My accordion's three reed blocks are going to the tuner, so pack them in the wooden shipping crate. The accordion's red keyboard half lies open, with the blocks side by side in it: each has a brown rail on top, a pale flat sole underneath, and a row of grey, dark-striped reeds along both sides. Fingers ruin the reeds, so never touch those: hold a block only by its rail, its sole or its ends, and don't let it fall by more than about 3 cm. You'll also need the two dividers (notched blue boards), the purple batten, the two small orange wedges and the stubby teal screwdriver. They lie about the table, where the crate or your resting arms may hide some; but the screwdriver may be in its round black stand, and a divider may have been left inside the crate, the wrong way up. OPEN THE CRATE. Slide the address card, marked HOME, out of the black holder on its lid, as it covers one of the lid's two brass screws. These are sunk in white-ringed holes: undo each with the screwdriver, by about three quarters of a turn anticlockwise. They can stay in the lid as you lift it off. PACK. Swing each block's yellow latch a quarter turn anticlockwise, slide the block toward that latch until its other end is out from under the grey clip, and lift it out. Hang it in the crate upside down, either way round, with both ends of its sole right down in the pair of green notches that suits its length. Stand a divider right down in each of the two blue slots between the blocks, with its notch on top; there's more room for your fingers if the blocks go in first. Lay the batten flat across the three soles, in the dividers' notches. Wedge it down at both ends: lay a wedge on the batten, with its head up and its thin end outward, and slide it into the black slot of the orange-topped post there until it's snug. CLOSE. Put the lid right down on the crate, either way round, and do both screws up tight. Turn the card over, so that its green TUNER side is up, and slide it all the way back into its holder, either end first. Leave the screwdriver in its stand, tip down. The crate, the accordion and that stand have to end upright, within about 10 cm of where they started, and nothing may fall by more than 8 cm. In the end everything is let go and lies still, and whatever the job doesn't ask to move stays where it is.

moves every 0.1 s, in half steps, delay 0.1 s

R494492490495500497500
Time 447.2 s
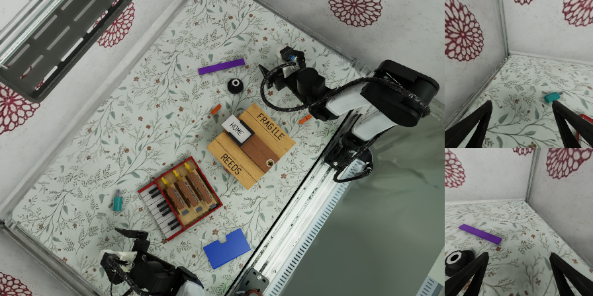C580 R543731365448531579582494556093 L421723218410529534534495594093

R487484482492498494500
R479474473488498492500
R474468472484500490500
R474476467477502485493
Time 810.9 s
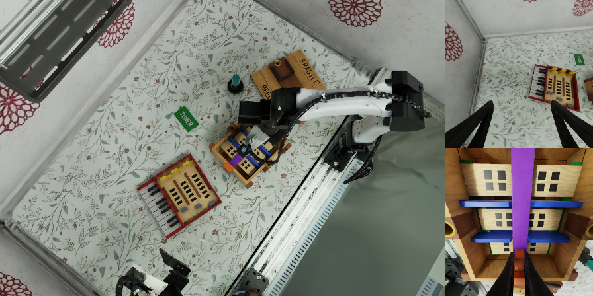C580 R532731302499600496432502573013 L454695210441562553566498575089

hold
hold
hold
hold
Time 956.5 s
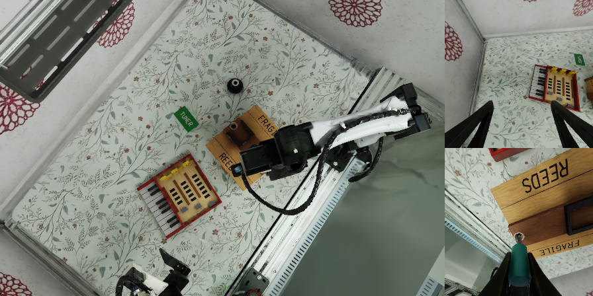C580 R536713277504600499472502596024 L454695210441562553566498575089

R504512502502464499490
R506516500500476497490
R504518499500486497490
R503518500500492497490
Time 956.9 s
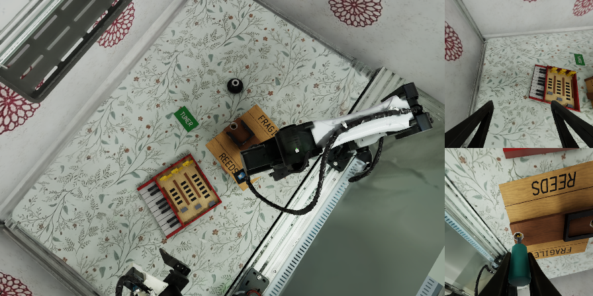C580 R535713278503600500457502590024 L454695210441562553566498575089

R503518500
R503518500
R506520500
R504518499500494497490
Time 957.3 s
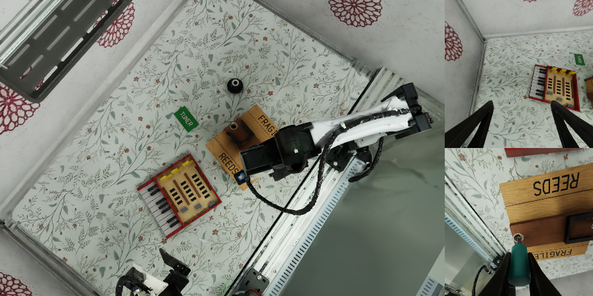C580 R535714278503600500455502589024 L454695210441562553566498575089

R504516499500492497490
R503514500500492497490
R504516502500492497490
R506518500500492497490
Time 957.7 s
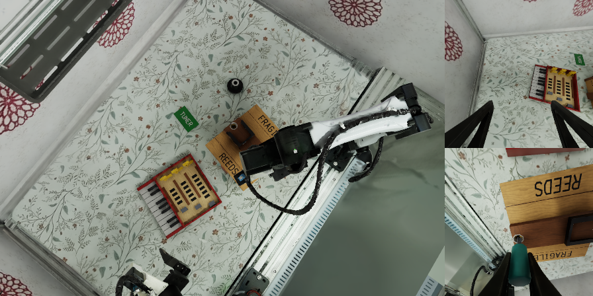C580 R535714278503600500454502589024 L454695210441562553566498575089

R506518500500498497490
R504514499500506497490
R503512500500512497490
R503514500500516497490
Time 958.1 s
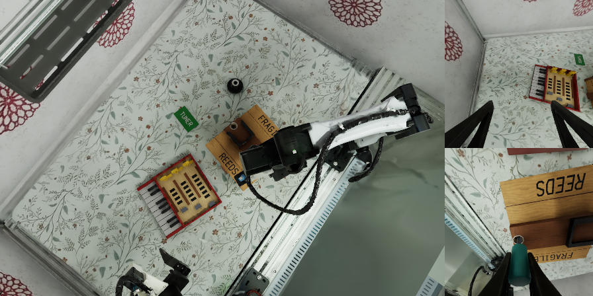C580 R535715278503600500453502588024 L454695210441562553566498575089

R503514500500506497490
R503516500500496497490
R506516500500494497490
R506516500
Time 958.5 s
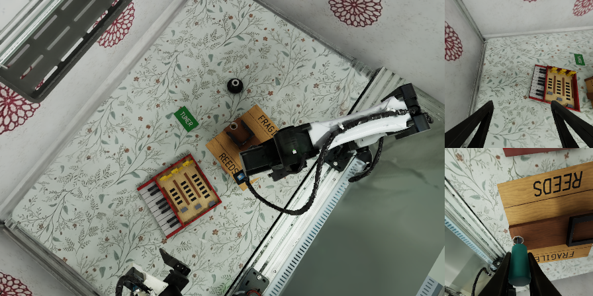C580 R535715278503600500456501590024 L454695210441562553566498575089

R506514500
R506512500
R506512500
R506510500
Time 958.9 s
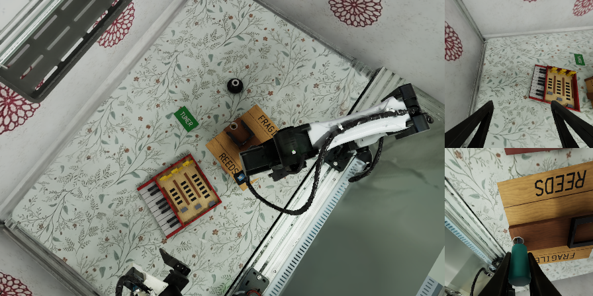C580 R535716278503600500455502589024 L454695210441562553566498575089

R503506500
R503506500
R503506500
R503506500
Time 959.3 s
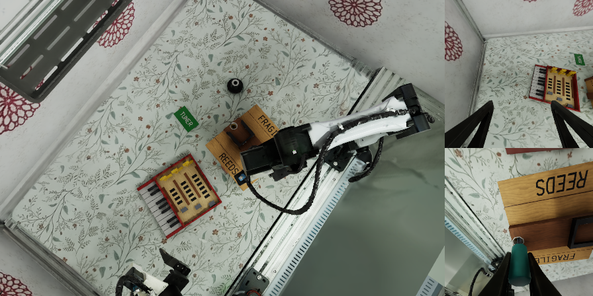C580 R536717278503600500454501589024 L454695210441562553566498575089

R503506500
R503506500
R503504500
R503504500
R503504500
R503504500
R503504500
R503504500
R502500499
R503498497
R503494497
R505490496
R505488496
R505484496
R505482496
R505480496
R500480497
R497480497
R499480496
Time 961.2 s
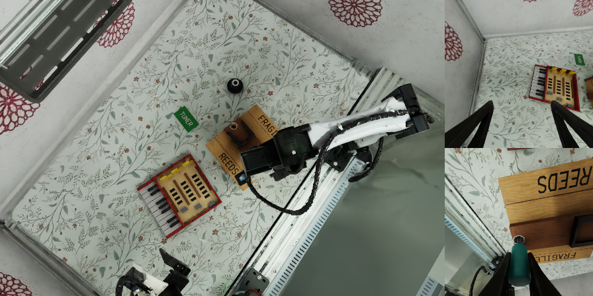C580 R536716278505600500454502589024 L454695210441562553566498575089

R499480496
R499480496
R497482497
R497488497
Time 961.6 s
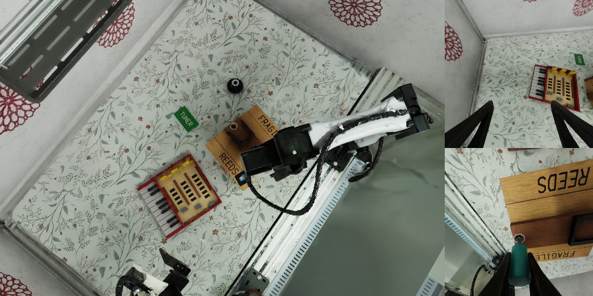C580 R536715278505600500454502589024 L454695210441562553566498575089

R497494497
R495498497
R493498498
R493498498
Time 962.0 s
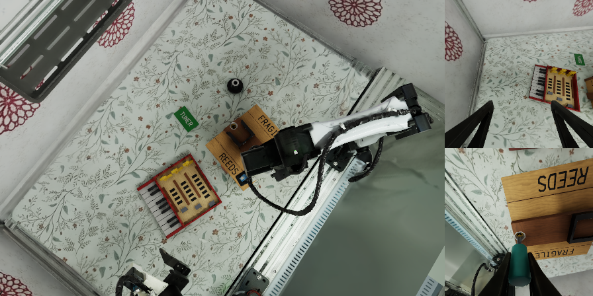C580 R537714278505600500454502589024 L454695210441562553566498575089

R493500498
R496500498
R496500498
R496500498
R496500498
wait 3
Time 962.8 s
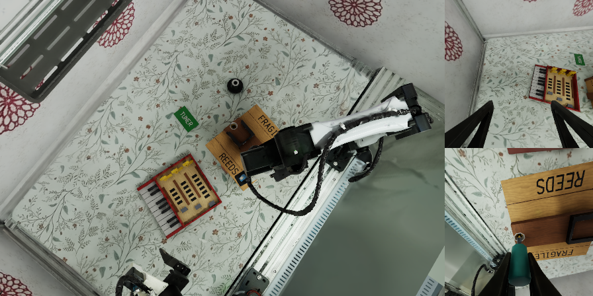C580 R536714278504600500454502589024 L454695210441562553566498575089

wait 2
R499502498
R496502498
R496504498
R497506500
R499508498
R499510498
R500512500499498498490
